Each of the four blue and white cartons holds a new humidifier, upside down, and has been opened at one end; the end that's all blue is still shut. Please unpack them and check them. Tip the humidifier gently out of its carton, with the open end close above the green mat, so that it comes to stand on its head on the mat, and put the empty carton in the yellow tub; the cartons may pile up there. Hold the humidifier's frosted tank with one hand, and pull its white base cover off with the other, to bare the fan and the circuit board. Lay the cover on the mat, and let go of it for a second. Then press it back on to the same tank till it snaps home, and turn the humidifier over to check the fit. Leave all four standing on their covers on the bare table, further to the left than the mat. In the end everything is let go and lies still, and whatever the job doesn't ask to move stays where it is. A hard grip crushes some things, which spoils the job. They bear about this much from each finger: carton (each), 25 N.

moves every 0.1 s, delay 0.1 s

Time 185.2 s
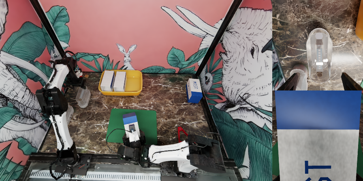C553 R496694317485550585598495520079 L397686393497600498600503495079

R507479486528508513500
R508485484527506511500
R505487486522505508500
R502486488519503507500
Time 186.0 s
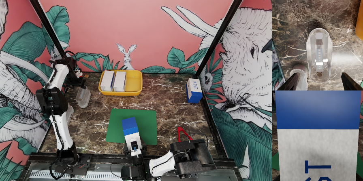C553 R496693308479521596597494522079 L397686393497600498600503495079

R501477526495504499500
R497477527492503499500
R493478529490503498500
R493478531488503498500
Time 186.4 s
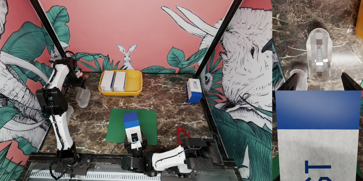C553 R497687315484527595598496518079 L397686393497600498600503495079

R494483533486503497500
R496487534485503497500
R497491535483503497500
R497494536482503498500
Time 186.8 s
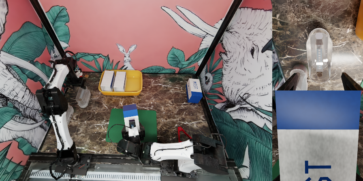C553 R495682326489540591599497513079 L397686393497600498600503495079

R497498539481503498500
R497503540480503499500
R498508541480502499500
R497508541481501500500
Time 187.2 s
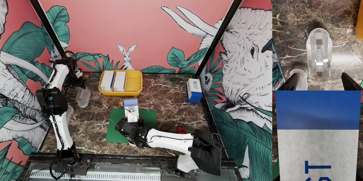C553 R495681341496559581600497507079 L397686393497600498600503495079

R496510540484500501500
R495510539487499501500
R494508536491499501500
R494505536495499501500
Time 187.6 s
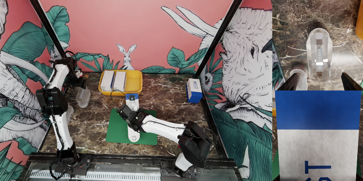C553 R495686352499571571600498504079 L397686393497600498600503495079

R494499535
R496495535502499501500
R496489538503499501500
R495484539504499501500
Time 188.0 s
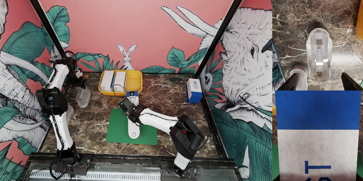C553 R495690360500576566600496504079 L397686393497600498600503495079

R495483533504499501500
R496482527503500501500
R497485523
R498487522
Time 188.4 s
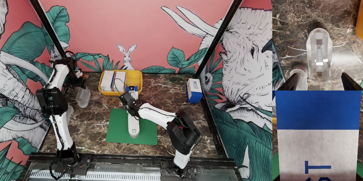C553 R494687368499575566600497505079 L397686393497600498600503495079

R500489519
R501491517500500500500
R501490516
R500490517
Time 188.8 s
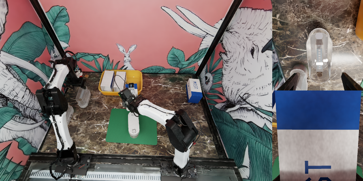C553 R494685372499576565600497505079 L397686393497600498600503495079

R500490516
R500491515
R501492512
R501493511
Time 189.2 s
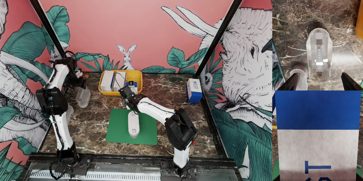C553 R493684373499576565600498505079 L397686393497600498600503495079

R501494510
R501493510
R500493510
R501493511
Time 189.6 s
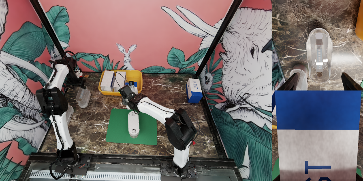C553 R494684374499576565600497505079 L397686393497600498600503495079

R500494509
R500495506
R499497503
R499498503
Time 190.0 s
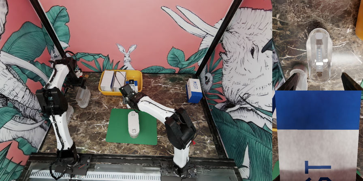C553 R494683375499576565600497505079 L397686393497600498600503495079

R499498502
R499498502
R499498501
R500499501
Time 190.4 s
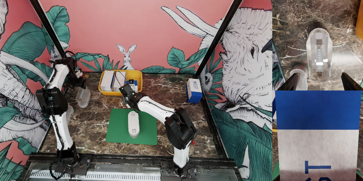C553 R494682376499575566600497505079 L397686393497600498600503495079

hold
hold
hold
hold
R499487500499500501500 L507499501502499495515
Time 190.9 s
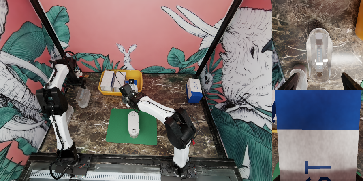C553 R493682376498575566600498505079 L397686393497600498600503495079

R497474500499500503500 L515498503504498489515
R497473500499499510500 L524496499505497483509
R498481498497499516500 L530493493506496478500
R501493494495499521500 L534487488507494475500
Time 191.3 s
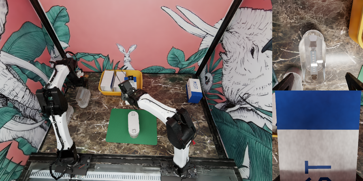C553 R492676378495573568600502505079 L401688393506600499600494496094

R499492493495498526500 L535481488509493473500
R495490493497498529500 L534479490510492472500
R491486494498497531500 L534481491509492472500
R489484495499497532500 L534483491509493472500
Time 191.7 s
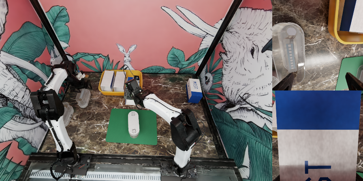C553 R494677378479574564597524503079 L413685387533594506594467502094

R488483495499496533500 L535483492509493471500
R488482496499496533500 L535481492509493471500
R488481496499496533500 L534479493510493470500
R488480496499496533500 L534478494510493470500
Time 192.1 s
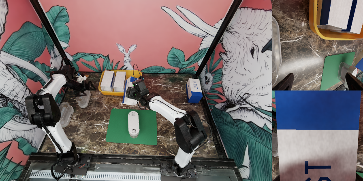C553 R494677379463569562589546502079 L422684383552584511584447507094

R488479495500496533500 L533477494511493470500
R488477495500496533500 L533475496511493470500
R488476495501496533500 L534474496512493470500
R489474495501496534500 L534471497513494470500
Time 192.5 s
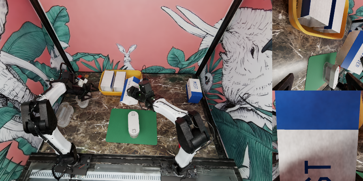C553 R493678380445558560571570498079 L432681378573565523564424511094

R490473495502495534500 L535469496513495470500
R491472495502495533500 L535466495514495470500
R491472495502495533500 L534464494515495470500
R491475495502495533500 L534467489514496471500
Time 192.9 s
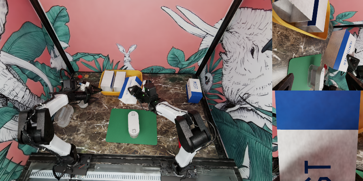C553 R493675380433543560552585497079 L442679374583545531544411511094

R491480494501495532500 L533469486514496472500
R492490494499495530500 L532472483513497472500
R494494493498495527500 L530472482513496473500
R495492493499495520500 L520471490513496480500
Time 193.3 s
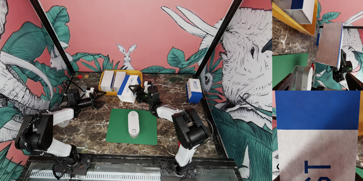C553 R492674381423522560524597496079 L454678367591519536517402509094

R496489493501495514500 L517477494511495482500
R496487492502495509500 L514481496509495484500
R497492492502496505500 L515488494507495486500
R498498492500496503500 L510489494506496489500
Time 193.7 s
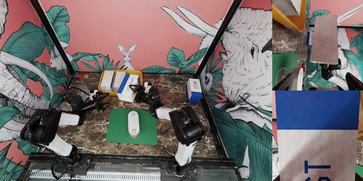C553 R492671381421513559514599497079 L460677364592506538504400507094

R498501492500496502500 L507486498507496492500
R499501493499497501500 L506485502507496494500
R499501495 L507488502506497496500
R500500497 L507491503505497497500
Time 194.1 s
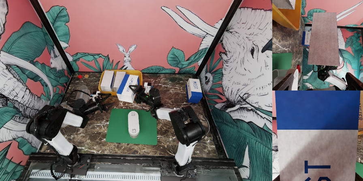C553 R491671380419512557512599497079 L464676364592500539497400506094

L506491504505497497500
L506491505505498497500
R500498500 L506490505505498497500
R500498500 L503490504505498498500
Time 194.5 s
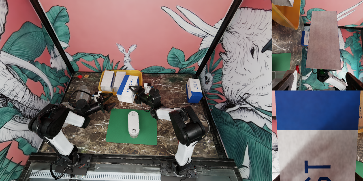C553 R491672379418512556512599496079 L467676364592499539496400506094

R500498500 L501490503505498498500
R500498500 L499491502505498498500
R501498500 L499491502505498498500
R500498500 L499492502505498498500
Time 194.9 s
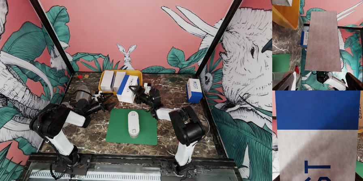C553 R491672379418512556512599496079 L467675364592498539496400506094

R500498500 L499492501505498499500
R500498500 L500493501504498499500
R500498500 L500495500503499499500
R500498500 L500496500
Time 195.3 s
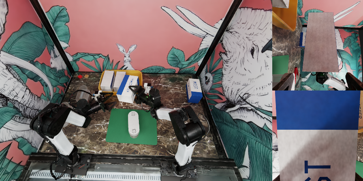C553 R491672379418512556512599496079 L467674365591496541494400503094

hold
hold
hold
hold
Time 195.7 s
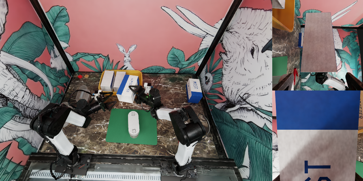C553 R491671379418512556512599497079 L467673365591495541494400501094

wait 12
L506502500
L511502501499500498500
L519501506
L524497512
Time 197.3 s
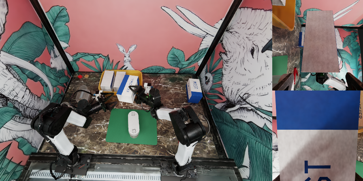C553 R491671379418512556512599496079 L469675365592496540494400503094

L523491516502498498500
L521490516502498498500
R494501496 L520492512
R494502496 L513496508
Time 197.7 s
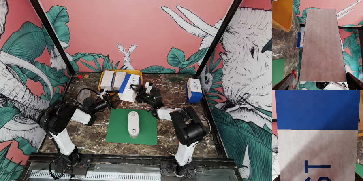C553 R492671380419512558512599497079 L478672369592493540492400501094

R498502499 L508501508
R501502501 L507501508
R501502501 L509500508
R501502502 L509499507
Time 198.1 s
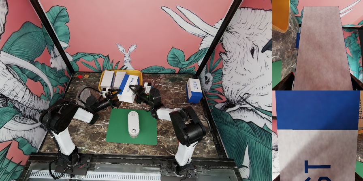C553 R491671379418512557512599497079 L480673370591493540492400502094

R501502502 L508499506
R501502502 L508500507
R501502501 L507500506
R501502501 L505501505
